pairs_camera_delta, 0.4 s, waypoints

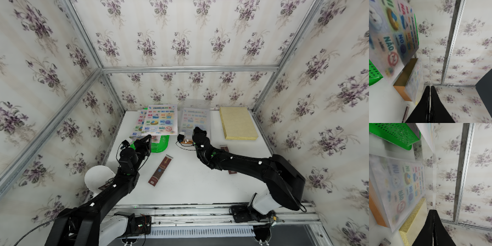R 71 33 733, -7 -61 79, 6 -79 -61, 2. L -193 76 696, 23 -68 69, 1 -71 -71, 1. Camera 786, 0 -65 -76

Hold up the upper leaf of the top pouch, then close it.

R: position x=+7 y=-61 z=-16 rotation rx=-20.6 ry=+0.7 rz=-2.0 grip=-2 | L: position x=+82 y=+46 z=+2 rotation rx=+0.3 ry=-1.3 rz=-2.6 grip=-1
